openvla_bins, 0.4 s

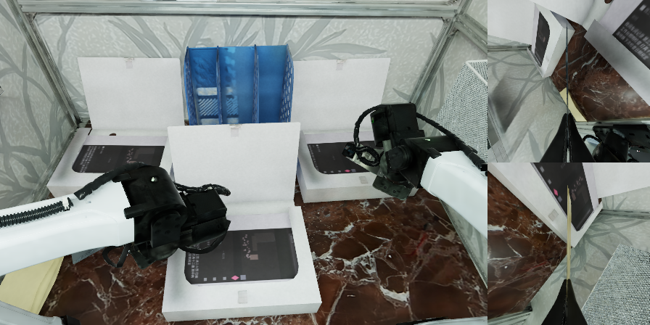R 343 27 684, 45 13 88, 42 -90 -8, 1. L -204 123 578, -49 12 86, 47 87 14, 1. Camera 707, 1 -68 -73

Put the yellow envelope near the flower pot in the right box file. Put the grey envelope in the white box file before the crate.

123 103 153 125 98 101 0 170 129 130 125 155 155 0
